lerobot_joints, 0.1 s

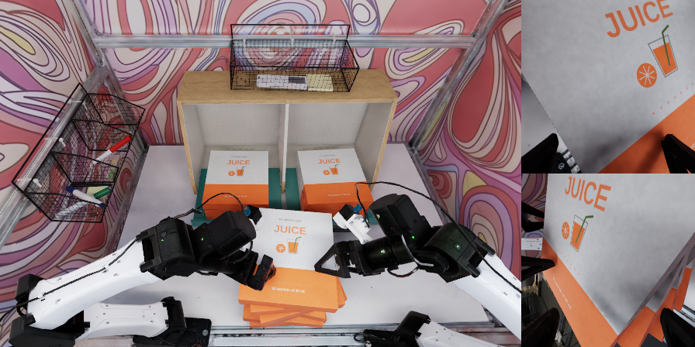R joints 44 56 65 -65 -31 33, 107 -85 255, 0 71 -70, 32 -67 -67, 92. L joints -65 57 69 -68 -2 -39, 108 90 244, 27 -48 -83, -47 -82 33, 93. Camera -140 57 870, 63 4 -78, 6 -100 0
{"right_j1.pos": 43.7, "right_j2.pos": 55.6, "right_j3.pos": 64.8, "right_j4.pos": -65.2, "right_j5.pos": -31.1, "right_j6.pos": 33.4, "right_grip.pos": 97, "left_j1.pos": -65.1, "left_j2.pos": 56.8, "left_j3.pos": 68.5, "left_j4.pos": -68.2, "left_j5.pos": -2.4, "left_j6.pos": -39.0, "left_grip.pos": 97}

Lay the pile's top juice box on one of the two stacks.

{"right_j1.pos": 45.6, "right_j2.pos": 55.5, "right_j3.pos": 63.3, "right_j4.pos": -62.6, "right_j5.pos": -29.0, "right_j6.pos": 35.3, "right_grip.pos": 97, "left_j1.pos": -68.1, "left_j2.pos": 57.5, "left_j3.pos": 66.3, "left_j4.pos": -67.0, "left_j5.pos": -6.1, "left_j6.pos": -41.6, "left_grip.pos": 96}
